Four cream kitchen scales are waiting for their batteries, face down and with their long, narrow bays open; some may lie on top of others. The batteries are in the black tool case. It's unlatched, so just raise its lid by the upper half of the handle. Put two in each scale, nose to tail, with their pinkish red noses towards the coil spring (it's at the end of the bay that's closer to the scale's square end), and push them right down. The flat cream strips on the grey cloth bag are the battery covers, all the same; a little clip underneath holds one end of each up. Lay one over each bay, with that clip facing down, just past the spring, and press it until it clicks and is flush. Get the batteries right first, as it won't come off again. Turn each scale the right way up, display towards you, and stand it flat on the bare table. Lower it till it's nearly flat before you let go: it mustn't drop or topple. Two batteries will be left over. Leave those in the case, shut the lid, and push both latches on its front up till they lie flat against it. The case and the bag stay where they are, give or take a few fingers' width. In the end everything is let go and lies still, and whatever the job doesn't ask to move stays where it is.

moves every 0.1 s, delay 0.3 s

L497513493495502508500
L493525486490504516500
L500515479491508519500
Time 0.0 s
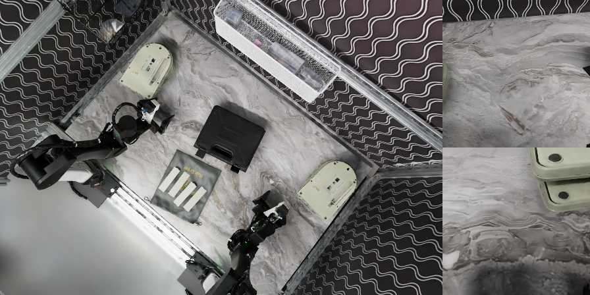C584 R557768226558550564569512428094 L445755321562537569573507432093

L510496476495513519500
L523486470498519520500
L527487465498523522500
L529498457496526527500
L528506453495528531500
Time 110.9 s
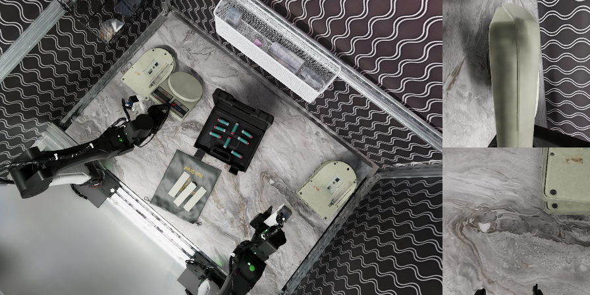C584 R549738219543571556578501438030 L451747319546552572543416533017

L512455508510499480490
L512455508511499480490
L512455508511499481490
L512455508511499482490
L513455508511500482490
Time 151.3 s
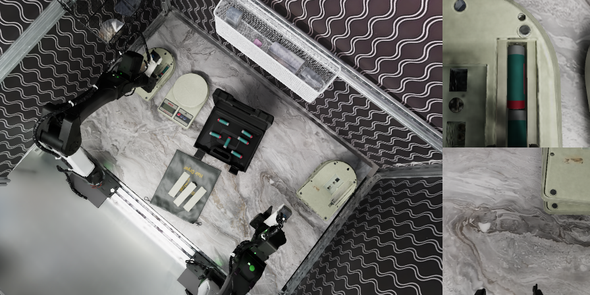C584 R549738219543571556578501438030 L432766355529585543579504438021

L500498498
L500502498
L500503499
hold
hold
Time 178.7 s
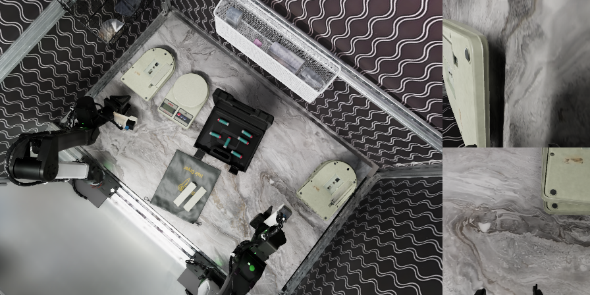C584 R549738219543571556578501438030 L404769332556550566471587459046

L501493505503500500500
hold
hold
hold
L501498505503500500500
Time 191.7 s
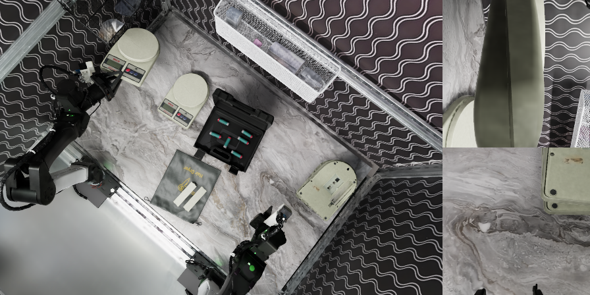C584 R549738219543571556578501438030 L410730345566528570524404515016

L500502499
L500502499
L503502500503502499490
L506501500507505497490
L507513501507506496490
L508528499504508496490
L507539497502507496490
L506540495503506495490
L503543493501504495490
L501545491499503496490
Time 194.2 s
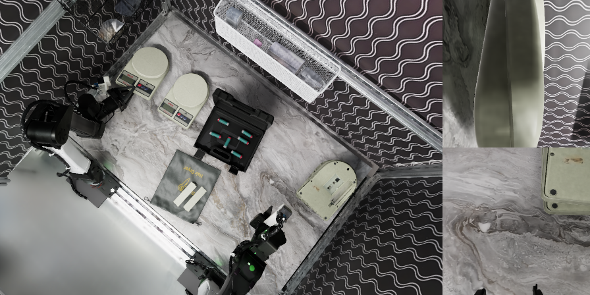C584 R549738219543571556578501438030 L411761343571525566523403512016

L499542486478499510495
L501537488481500508508
L501533488483500507511
L501531487484500505506
L500529485485500504500
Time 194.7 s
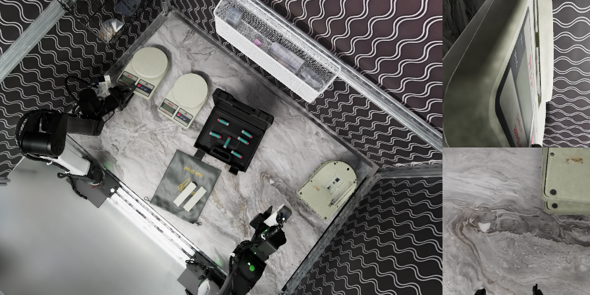C584 R549738219543571556578501438030 L411764344567537564532408520027

L499528485486499503500
L499527485486499502500
L499526485486499502500
L499526485486500502500
L498525485487500502500
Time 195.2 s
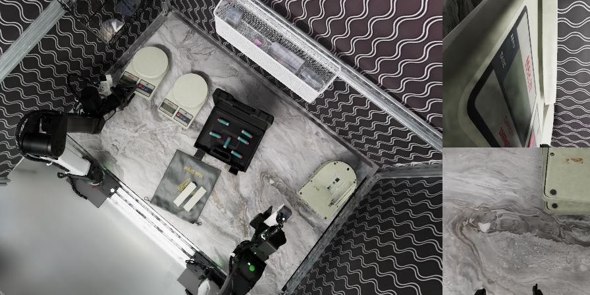C584 R549738219543571556578501438030 L412765344566541563536409522035

L498521487489500501500
L498517489491500501500
L499514491493500501500
L499511492495500500500
L499508494497500500500
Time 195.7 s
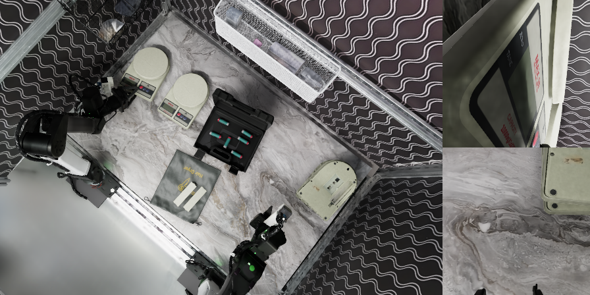C584 R549738219543571556578501438030 L412768343565545561537411527035

L500505497
L500502499
hold
hold
hold
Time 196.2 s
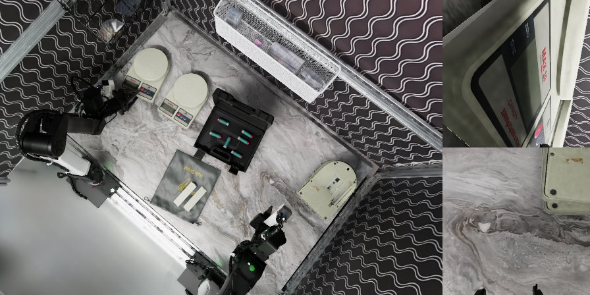C584 R549738219543571556578501438030 L411772340565549558537413532035

R492502509499487499500 L497500497
R483504518497474498500 L495499493500501499500
R475511528493459498500 L492500489
R470515536490450497500 L491501486499503500500
R467515540489443497500 L486507480495502501500
R462515541488438498500 L483512474491501502500
R458515539488435499500 L482514469488502505500
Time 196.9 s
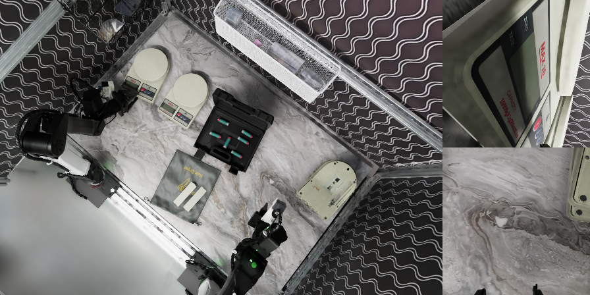C584 R546741224530574560590499457030 L411772339566549558537413532035

R456516535488434501500 L483515466486502507500
R456515533488435502500 L486505471488504511500
R457514531488436503500 L490495478492506514500
R465512542492441500500 L492486485498509518500
R473512552497447497500 L492480493503510521500
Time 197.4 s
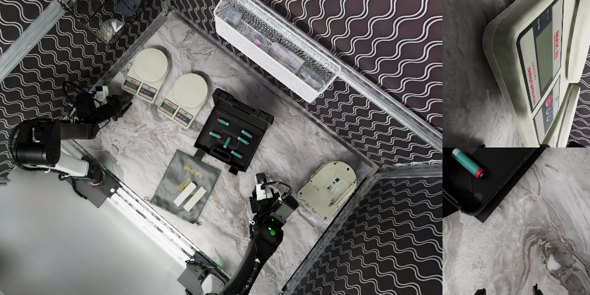C584 R539747244489584554596494528030 L405772332564553555540415535035

R475520548500460498495 L496481493508515527500
R474527538500470500495 L499482490511519532500
R472531513496482504500 L510482485515525537500
R473529499493489506500 L515480484520529541500
R479519492494494506500 L518477483523532544500
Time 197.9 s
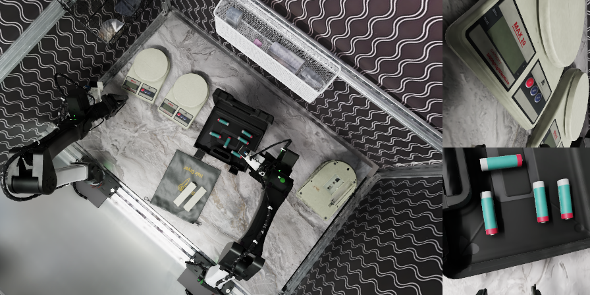C584 R533752271469587537559487580026 L403762331558562552561424522035

R484512491495496506500 L517475484525532545500
R487512490495497506500 L520472486526532543500
R488510491495498506500 L523468487527531541500
R488511491494498506500 L521471489523526533500
R488510490494498506500 L518473492520521525500
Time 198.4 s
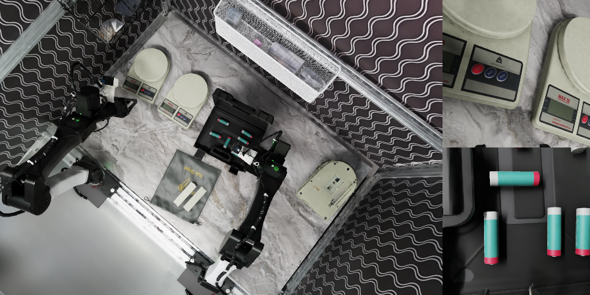C584 R528757275466588532550488586025 L415751326549571551587460471035

R489510492495498506500 L505483496512511517500
R491507494496499504500 L496490499507504511500
R494503496498499503500 L492494500503500507500
R496501498 L493495500502499505500
L494494500502499503500
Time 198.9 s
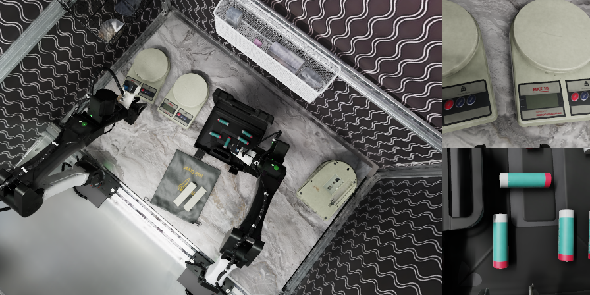C584 R526759273462588529549492587025 L426742322545571554579497438035

L495493500502499503500
L497493500
L499493500
L499497500
hold
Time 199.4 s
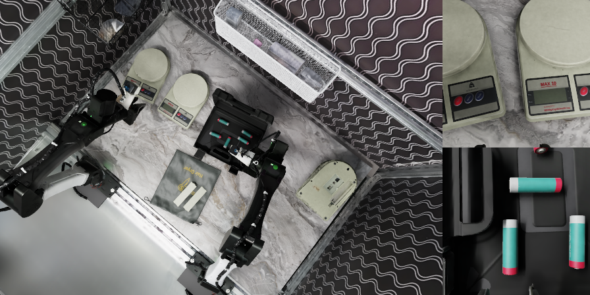C584 R525760273460587528548494587025 L425742322541573555579502438035

hold
hold
hold
R499505506502500499500
R496510511503500498500
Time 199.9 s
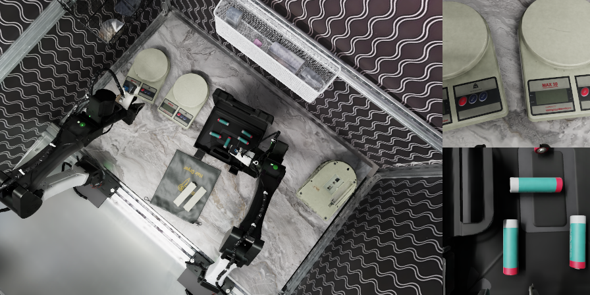C584 R525760273460587528548494587025 L424741322540572556579504438035

R492516512503499498500
R490519512
R492519511
R496517511
R497515508500502500500
R497515506499502500500
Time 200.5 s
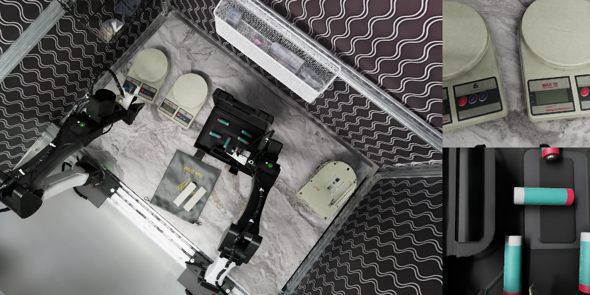C584 R521765274460587527546493589025 L424741322540572556579504438035

R498510504
R499506503
R501501503
R501501502
R501501502
